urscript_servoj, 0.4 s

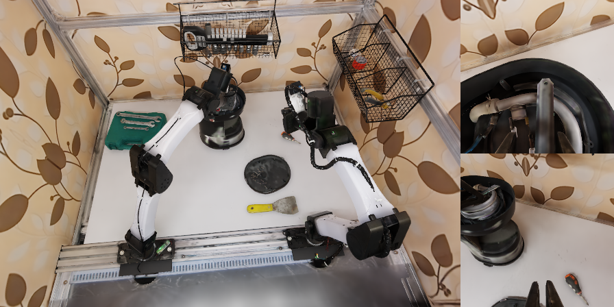R joints 10 65 67 -32 -9 -6, 349 -216 304, 81 31 -49, 35 -94 0, 6. L joints -39 124 130 -51 -13 -12, 478 -21 258, 70 -24 -68, -35 -94 -2, 32. Camera -190 -1 956, 52 -2 -86, -8 -100 -2
servoj([0.1676, 1.1344, 1.1611, -0.5511, -0.1500, -0.0968]) # right
rq_move(240) # right
servoj([-0.6853, 2.1628, 2.2695, -0.8831, -0.2308, -0.2105]) # left
rq_move(168) # left

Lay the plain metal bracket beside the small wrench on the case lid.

servoj([-0.6882, 2.1362, 2.2311, -0.8636, -0.2010, -0.1976]) # left
